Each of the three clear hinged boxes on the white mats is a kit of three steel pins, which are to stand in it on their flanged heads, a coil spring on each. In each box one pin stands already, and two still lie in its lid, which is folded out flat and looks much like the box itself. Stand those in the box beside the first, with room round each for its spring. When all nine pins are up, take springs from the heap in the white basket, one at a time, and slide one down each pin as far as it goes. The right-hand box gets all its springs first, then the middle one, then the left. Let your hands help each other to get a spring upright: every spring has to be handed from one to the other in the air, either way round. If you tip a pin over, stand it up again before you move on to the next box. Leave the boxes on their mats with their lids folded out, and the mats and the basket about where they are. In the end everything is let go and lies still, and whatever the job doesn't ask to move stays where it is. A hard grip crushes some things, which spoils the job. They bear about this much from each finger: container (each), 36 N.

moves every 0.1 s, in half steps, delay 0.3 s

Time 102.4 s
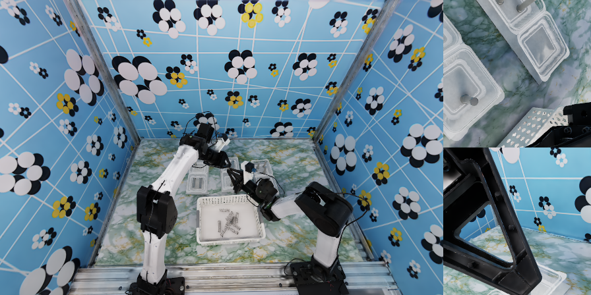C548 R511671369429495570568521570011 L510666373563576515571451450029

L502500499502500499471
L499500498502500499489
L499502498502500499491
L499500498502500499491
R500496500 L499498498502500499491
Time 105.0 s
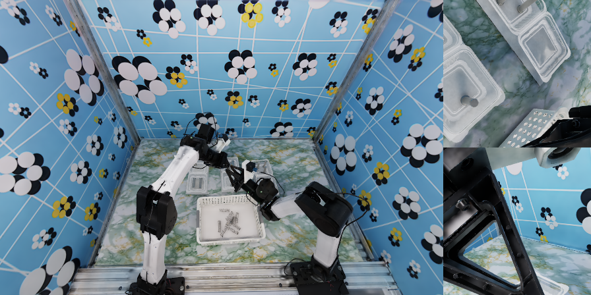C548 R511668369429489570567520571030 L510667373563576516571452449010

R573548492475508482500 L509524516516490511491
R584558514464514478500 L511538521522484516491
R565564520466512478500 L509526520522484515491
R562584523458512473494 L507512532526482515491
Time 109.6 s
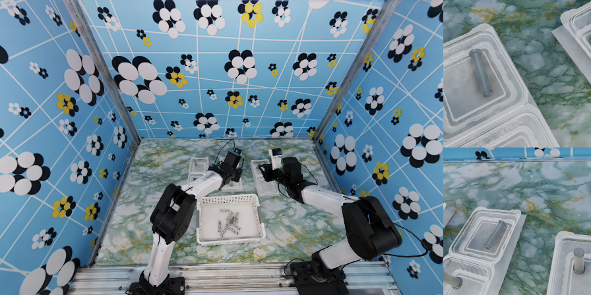C548 R553683382455548575589528536025 L520694385528573562591500459011

L505528507
L505524507498500501491
L504520505
L504518505
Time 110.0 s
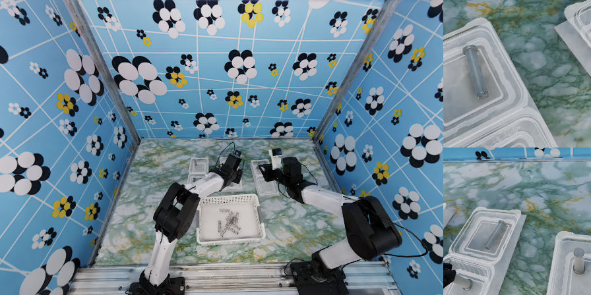C548 R553683382455548575589528536025 L520699386528573562592500460011

L504516505
L504514505
L503514503
L503514503
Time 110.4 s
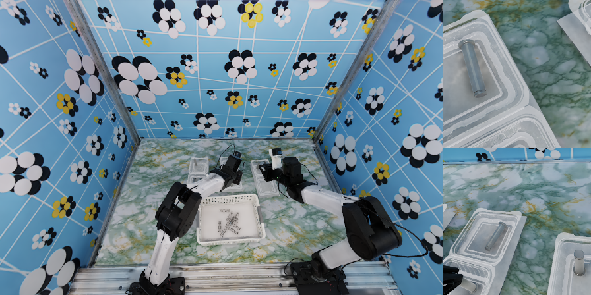C548 R553682383455547576589528536025 L520701386527574562592500460011

L503512501
L503512501
L503512501
L502512499
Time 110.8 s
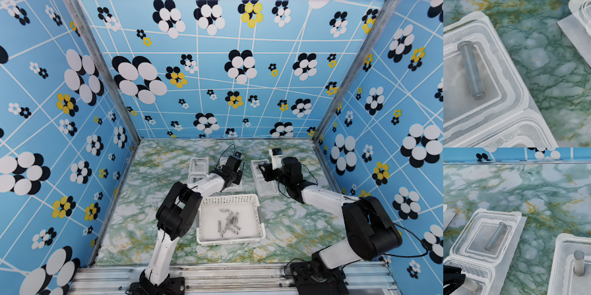C548 R552682383455547576589528536025 L521702386528573562592500460011

L502510499
hold
hold
hold
L500500500498500501514
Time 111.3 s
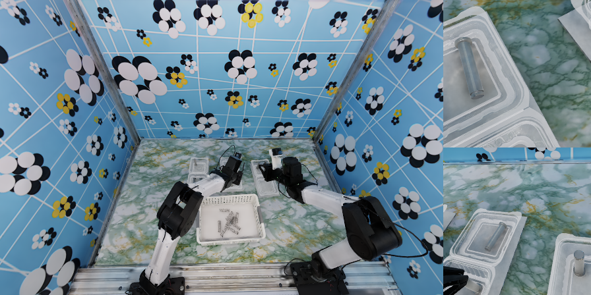C548 R552682383455547576589528536025 L521703387527574562592500460011

L498498501500500500510
L498496501500500500511
L498494501
L499476503504500498500
L499458503507500495500
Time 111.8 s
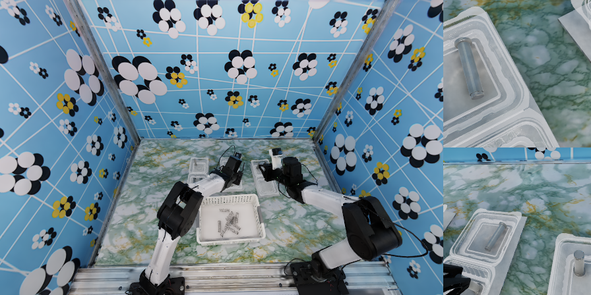C548 R552682383455547576589528536025 L521703387527574562592500460021

L500428504512500493500
L500398504517500488500
L500392504519500488500
R491506504495502498500 L492382491525506487500
R484510509492504497500 L483390475530510489500
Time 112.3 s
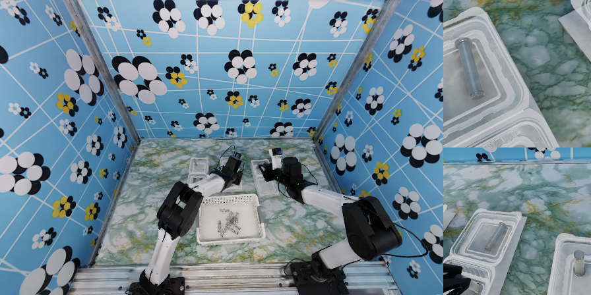C548 R552682383455547576589528536025 L521702387528573562592499460022

R470518517482510493500 L468414451534516492500
R456526525474512490500 L465422443541522493500
R456536525470514487500 L471430447541524493500
R464550522465518485500 L473430448543524494509
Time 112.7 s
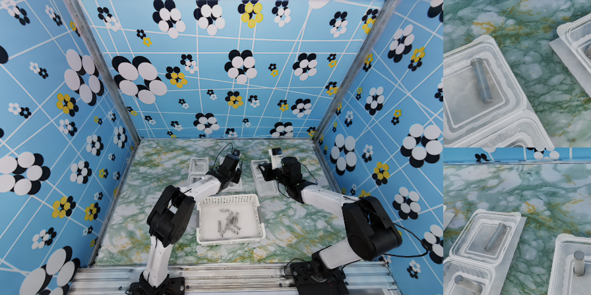C548 R551681383456548576590528534025 L518691382532565568591500458022

R469560518462520482500 L473430448545524494509
R467562519460520483500 L468434442546524495505
R482554508468516486500 L481436467537518495500
R483556507467518484500 L479438468537516495500
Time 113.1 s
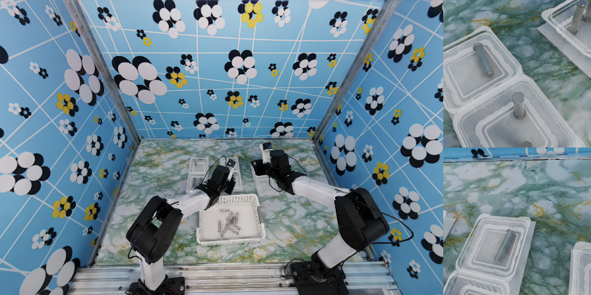C548 R542682389462557573592527527025 L512690369540557572586505449031

R478558510464518483500 L473444462540516496500
R464556518462518482500 L459456441539516499500
R458560514458520479500 L460456439539516499500
R466564508457520477500 L468450446540516496500
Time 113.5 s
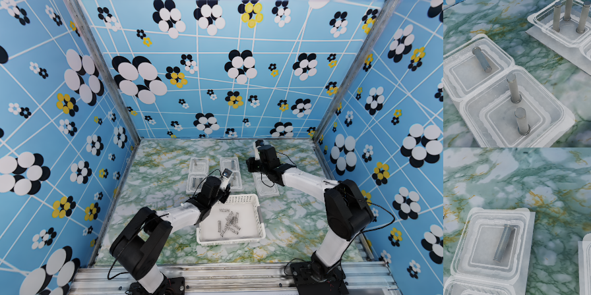C548 R538685392469566568595526518025 L508688362546548575582511443031

R474568500457520477500 L474450455538514497500
R493564490465516480500 L484452474531510495500
R498562486465514480500 L488454483527508497500
R499556487468514481500 L490458487524508496500
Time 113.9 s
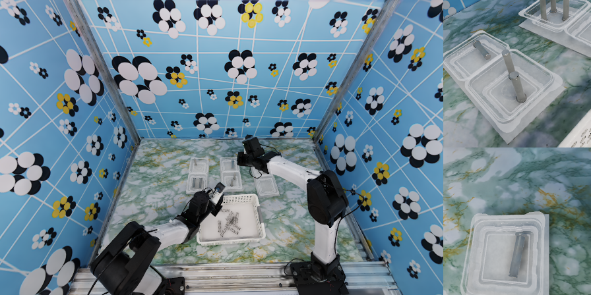C548 R527688398478577560597523507025 L500688349551539577577520439031

R489550494471512482500 L487466484521506498500
R491550489472510481500 L487470486519506498500
R497552484472508481500 L491468489516506497500
R503550481477506482500 L492468492514504498500
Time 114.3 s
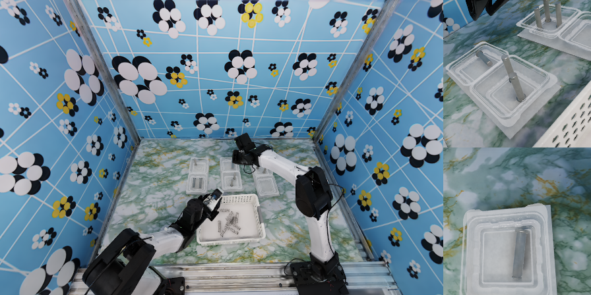C548 R524691400484583553598519499025 L499687345553533578575524438031

R504548483478506484500 L492470492514504498500
R502548484478506484500 L492474491514504498500
R497546488480506485500 L490478487513504499500
R500546485480506485500 L492478491513504499500
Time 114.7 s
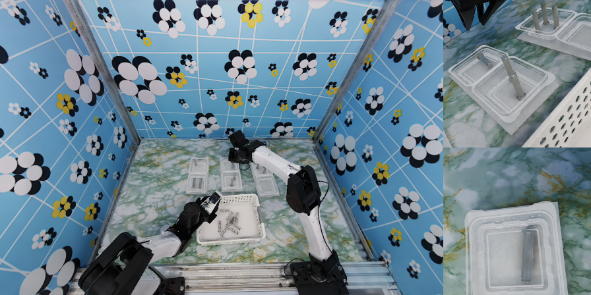C548 R522693401488587548599516495025 L498686343554530578574527438031

R506544478483504486500 L494474496512504497500
R510540478486504487500 L496474502512502497500
R513538479486502488500 L496476502510502498500
R512536482488502488500 L498478501508502499500
